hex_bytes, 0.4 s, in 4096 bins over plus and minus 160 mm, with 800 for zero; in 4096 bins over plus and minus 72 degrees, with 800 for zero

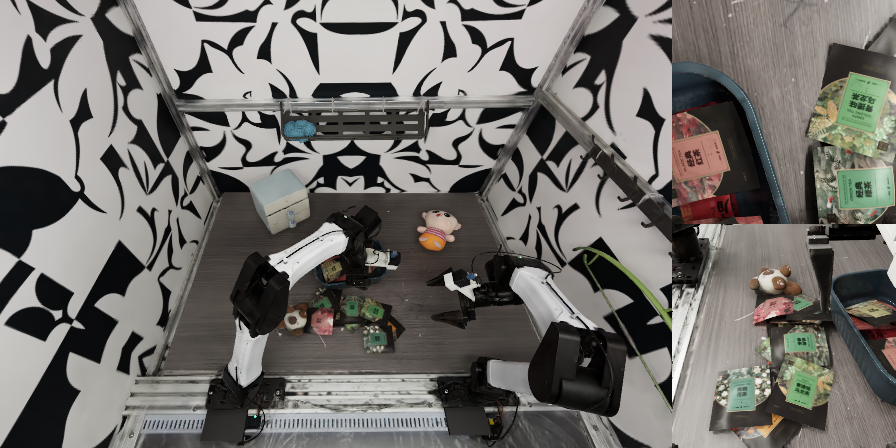R 255 699 310, -91 40 7, 7 0 100, 86. L 86 753 418, 31 95 1, -11 5 -99, 86. Camera 883, 0 78 63, 100 0 0

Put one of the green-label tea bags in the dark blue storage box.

8008008008008008000029EF9D47F27A078E911000
